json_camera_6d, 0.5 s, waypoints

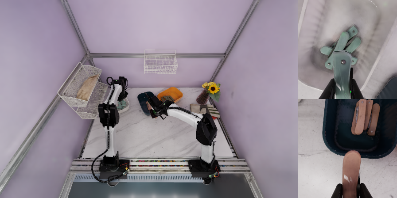R 43 113 885, -20 24 95, 89 -35 27, 22. L -243 5 977, -20 45 87, 63 -62 47, 23. Camera 885, 0 -63 -78
{"right": {"position": [0.043, 0.113, 0.885], "rotation": [-0.401, -0.905, 0.142, 0.895, -0.354, 0.273], "gripper": 0.022}, "left": {"position": [-0.243, 0.005, 0.977], "rotation": [-0.749, -0.643, 0.163, 0.632, -0.617, 0.469], "gripper": 0.023}}

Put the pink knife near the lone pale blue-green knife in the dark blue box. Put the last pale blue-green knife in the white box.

{"right": {"position": [0.005, 0.018, 0.987], "rotation": [-0.317, -0.946, 0.068, 0.928, -0.295, 0.227], "gripper": 0.000}, "left": {"position": [-0.294, 0.015, 1.063], "rotation": [-0.559, -0.783, 0.273, 0.810, -0.444, 0.383], "gripper": 0.000}}
